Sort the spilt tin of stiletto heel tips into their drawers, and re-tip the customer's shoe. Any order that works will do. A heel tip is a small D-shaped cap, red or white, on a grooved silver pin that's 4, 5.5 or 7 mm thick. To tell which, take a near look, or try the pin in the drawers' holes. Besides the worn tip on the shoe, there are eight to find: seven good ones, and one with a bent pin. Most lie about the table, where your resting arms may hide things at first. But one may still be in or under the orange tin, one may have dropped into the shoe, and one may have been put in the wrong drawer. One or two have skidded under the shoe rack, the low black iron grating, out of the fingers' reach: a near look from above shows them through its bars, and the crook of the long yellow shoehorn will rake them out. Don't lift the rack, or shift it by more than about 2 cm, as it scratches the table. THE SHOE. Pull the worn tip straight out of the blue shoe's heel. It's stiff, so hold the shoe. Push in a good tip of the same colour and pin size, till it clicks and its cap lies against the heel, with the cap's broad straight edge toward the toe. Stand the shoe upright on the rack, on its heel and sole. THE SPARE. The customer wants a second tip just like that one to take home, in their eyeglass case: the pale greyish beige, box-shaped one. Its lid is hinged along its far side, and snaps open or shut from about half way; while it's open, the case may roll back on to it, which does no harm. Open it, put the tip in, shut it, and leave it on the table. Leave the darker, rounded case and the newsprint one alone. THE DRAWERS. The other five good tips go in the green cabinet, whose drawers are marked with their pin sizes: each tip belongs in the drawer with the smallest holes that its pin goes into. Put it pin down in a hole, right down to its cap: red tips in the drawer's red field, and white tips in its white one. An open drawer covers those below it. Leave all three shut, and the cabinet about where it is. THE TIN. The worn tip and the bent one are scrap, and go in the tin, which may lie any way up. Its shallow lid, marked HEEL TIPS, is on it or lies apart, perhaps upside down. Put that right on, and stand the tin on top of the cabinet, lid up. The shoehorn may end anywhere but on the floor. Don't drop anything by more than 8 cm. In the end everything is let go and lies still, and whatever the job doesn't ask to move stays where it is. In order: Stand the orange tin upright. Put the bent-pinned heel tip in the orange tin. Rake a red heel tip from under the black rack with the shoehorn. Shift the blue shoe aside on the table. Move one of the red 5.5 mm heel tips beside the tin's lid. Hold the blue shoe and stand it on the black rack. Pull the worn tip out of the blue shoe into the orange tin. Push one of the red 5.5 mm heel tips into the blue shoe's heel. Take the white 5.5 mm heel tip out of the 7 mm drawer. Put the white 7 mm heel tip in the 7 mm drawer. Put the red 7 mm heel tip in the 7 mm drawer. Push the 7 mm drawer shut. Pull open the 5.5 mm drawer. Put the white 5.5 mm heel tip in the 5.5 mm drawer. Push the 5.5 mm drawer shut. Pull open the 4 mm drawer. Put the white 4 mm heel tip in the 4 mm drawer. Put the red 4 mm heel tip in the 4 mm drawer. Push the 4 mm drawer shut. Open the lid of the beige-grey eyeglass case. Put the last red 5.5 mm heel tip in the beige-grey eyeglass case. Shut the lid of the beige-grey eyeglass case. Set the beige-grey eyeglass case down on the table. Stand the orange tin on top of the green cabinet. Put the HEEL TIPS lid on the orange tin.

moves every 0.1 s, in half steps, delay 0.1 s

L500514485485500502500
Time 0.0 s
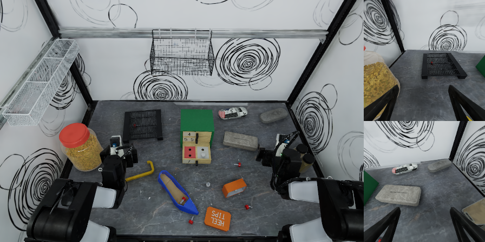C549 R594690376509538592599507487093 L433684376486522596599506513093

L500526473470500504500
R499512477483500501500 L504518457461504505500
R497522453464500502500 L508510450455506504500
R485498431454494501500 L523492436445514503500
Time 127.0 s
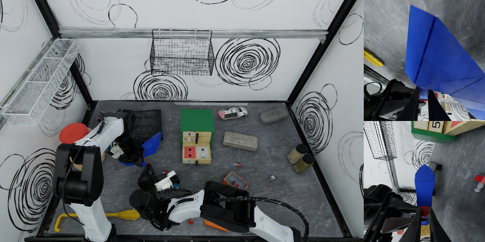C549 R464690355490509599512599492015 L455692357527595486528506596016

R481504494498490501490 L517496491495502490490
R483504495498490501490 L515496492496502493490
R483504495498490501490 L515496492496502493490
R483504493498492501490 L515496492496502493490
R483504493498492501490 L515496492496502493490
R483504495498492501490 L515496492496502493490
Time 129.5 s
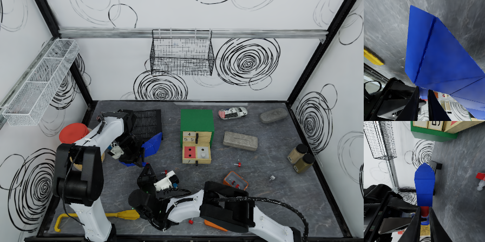C549 R463690355488510599511599492022 L456692356528595484529507596016

R512502501501506498500 L485504514507498506490
R512502501501506498500 L485504514507498506490
R512502501501506498500 L485504514507498506490
R512502501501506498500 L485504514507498506490
R510502501501506498500 L487502515507498504490
R514500479501508498500 L490502514507498504490
R521500458501508498500 L490502512505498504490
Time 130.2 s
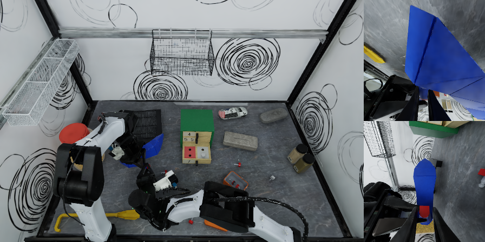C549 R463690355487510599511599491029 L457692356528595484529508595016

R519498449501506496500 L491502508
R512492439 L494500505
R511482455
R513474477
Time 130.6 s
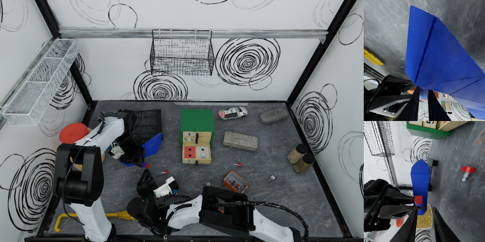C549 R462693348487511598513599491030 L455692357527595486528506596016

R517472492504506501500
R518470497504506501500
R518470497504506501500
R515466498503506503500
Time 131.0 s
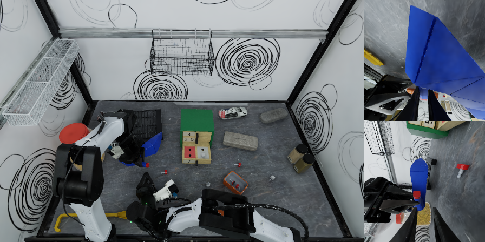C549 R463694347487511599514599491030 L455692357527595486528506596016

R511468499503506503500
R506476500
R504492499
R502504499
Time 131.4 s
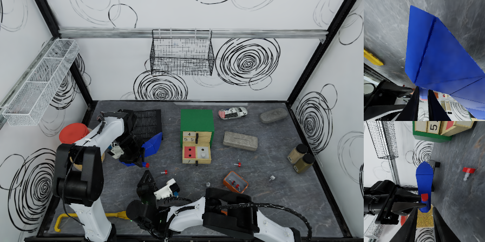C549 R464689347489509599511599492030 L455692357527595486528506596016

R500506500
R500506500
R500506500
R500506500
R500506500
R500506500
R498504499
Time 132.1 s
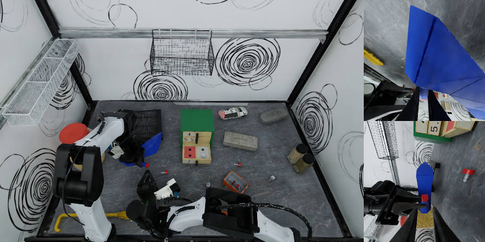C549 R465689347490509599512599492030 L455692357527595486528506596016

R498504499
R498504499
L494496540527520500490
L488492578554540499490
L477482614580554503490
L469476633595562509490
L464474635599562519490
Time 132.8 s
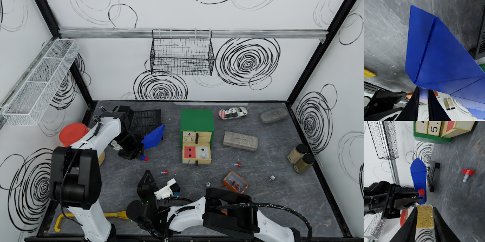C549 R465689347490509599512599492030 L454689366528596504541484590016

L463472639599560525490
L463468641601556532490
L463460646604554537490
L464450644605548546490
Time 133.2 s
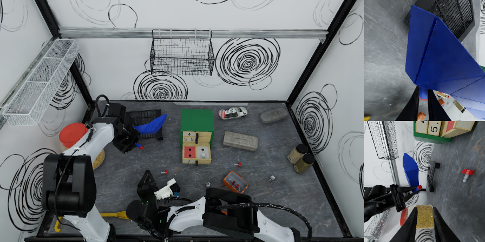C549 R465689347490509599512599492030 L448687381525590536564456563016

L463438646608544551490
L462430645611538555490
L458422642614534560490
L457420638612528566490
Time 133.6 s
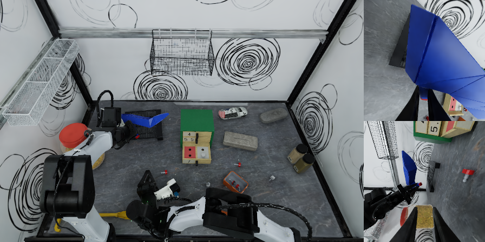C549 R465689347490509599512599492030 L443685397520572566583451528016

L459428634609522569490
L460442622602514572490
L459448611599508573490
L461468597589502566490
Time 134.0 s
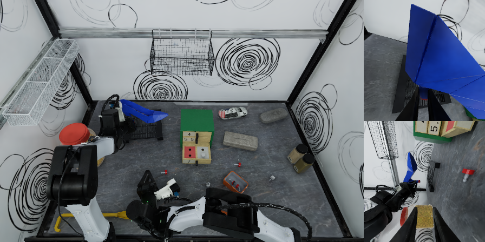C549 R465689347490509599512599492030 L437683413513545588596471500016

L464484585581498559490
L474514561555498541490
L483530543534498525490
L489494530529498515490
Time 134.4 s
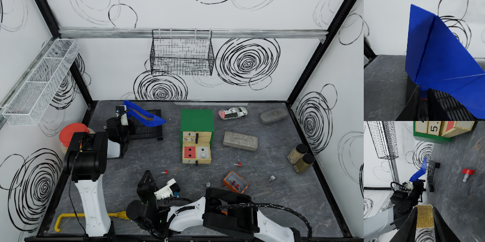C549 R465689347490509599512599492030 L433697423507529595600496494016

L493466525529498508490
L493450523529498508490
L494452521527498506490
L495460517523498507490
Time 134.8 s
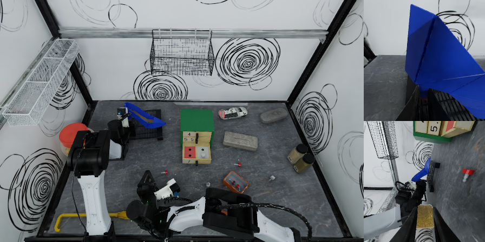C549 R465689347490509599512599492030 L432697424507527596600497494016

L495466515521498506490
L496470513520498504490
L497476510516498503490
L498478506514500502490
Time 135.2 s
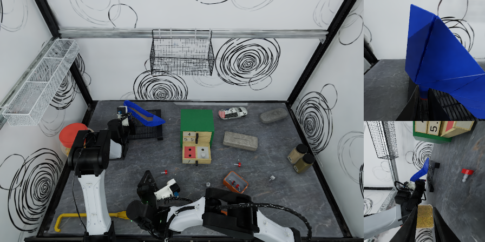C549 R465690347490509599512599492030 L432695425505522597600500495016

L499480504510500501490
L501484502508500500490
L499494502
hold
